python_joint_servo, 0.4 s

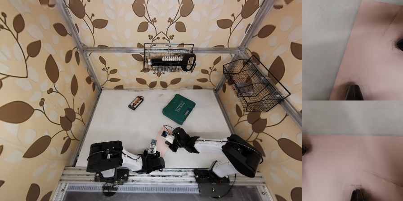R joints 46 86 28 5 -10 -13, 203 -45 18, 28 56 -78, 89 -45 0, 0. L joints -83 93 27 3 -47 -55, 158 47 16, 75 -22 -62, -26 -97 2, 0. Camera -125 61 893, 63 1 -77, 1 -100 0
right.servo_j([0.808, 1.501, 0.487, 0.095, -0.182, -0.227])
right.gripper.move(0.000)
left.servo_j([-1.442, 1.621, 0.466, 0.055, -0.816, -0.964])
left.gripper.move(0.000)

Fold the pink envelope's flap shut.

right.servo_j([0.808, 1.518, 0.497, 0.107, -0.161, -0.209])
left.servo_j([-1.443, 1.624, 0.463, 0.019, -0.793, -0.969])
